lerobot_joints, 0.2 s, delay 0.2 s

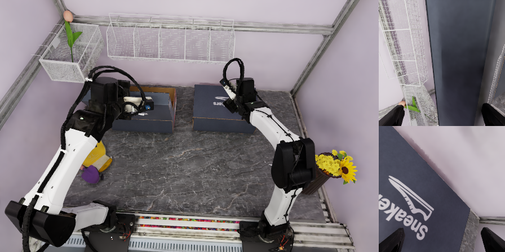R joints 16 109 87 -15 14 -39, 538 -195 194, 81 -2 -58, 42 -67 61, 91. L joints -14 71 78 -37 -11 85, 376 245 338, 87 -2 -50, -50 4 -87, 91. Camera -118 4 908, 55 1 -83, 5 -100 2
{"right_j1.pos": 16.2, "right_j2.pos": 108.8, "right_j3.pos": 87.1, "right_j4.pos": -15.1, "right_j5.pos": 13.9, "right_j6.pos": -38.8, "right_grip.pos": 100, "left_j1.pos": -13.8, "left_j2.pos": 70.9, "left_j3.pos": 77.8, "left_j4.pos": -37.0, "left_j5.pos": -11.0, "left_j6.pos": 84.9, "left_grip.pos": 100}

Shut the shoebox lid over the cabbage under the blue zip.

{"right_j1.pos": 16.2, "right_j2.pos": 108.8, "right_j3.pos": 87.1, "right_j4.pos": -15.1, "right_j5.pos": 13.9, "right_j6.pos": -38.8, "right_grip.pos": 100, "left_j1.pos": -13.0, "left_j2.pos": 75.5, "left_j3.pos": 82.8, "left_j4.pos": -35.3, "left_j5.pos": -12.2, "left_j6.pos": 83.6, "left_grip.pos": 100}
